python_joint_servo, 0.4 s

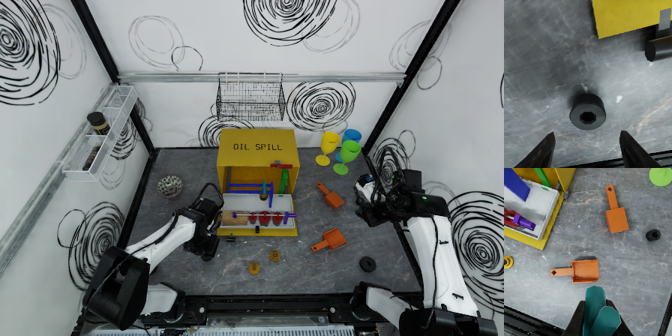R joints -13 64 68 -70 -15 -30, 244 -313 230, 43 16 -89, 35 -94 0, 21. L joints -24 77 43 -55 0 -10, 184 224 60, 0 0 -100, -24 -97 0, 63. Camera -119 63 901, 64 -2 -77, -1 -100 1
right.servo_j([-0.230, 1.113, 1.185, -1.228, -0.253, -0.525])
right.gripper.move(0.021)
left.servo_j([-0.412, 1.349, 0.749, -0.967, 0.000, -0.179])
left.gripper.move(0.063)

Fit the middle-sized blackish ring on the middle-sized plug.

right.gripper.move(0.009)
left.servo_j([-0.421, 1.390, 0.688, -0.848, -0.008, -0.180])
